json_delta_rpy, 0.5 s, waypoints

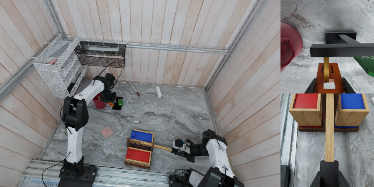R 137 -234 112, 9 71 -69, 99 -11 1, 23. L 443 210 98, 12 -3 -99, -2 -100 3, 35. Camera -106 -41 880, 64 4 -77, 9 -100 2

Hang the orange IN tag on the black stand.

{"right": {"position": {"x": -0.1, "y": 0.2, "z": 0.2}, "rotation": {"roll": 0.0, "pitch": -0.1, "yaw": 0.0}, "grip": 0.13}, "left": {"position": {"x": 1.2, "y": 3.5, "z": -0.2}, "rotation": {"roll": -0.2, "pitch": 0.0, "yaw": 0.1}, "grip": 0.26}}
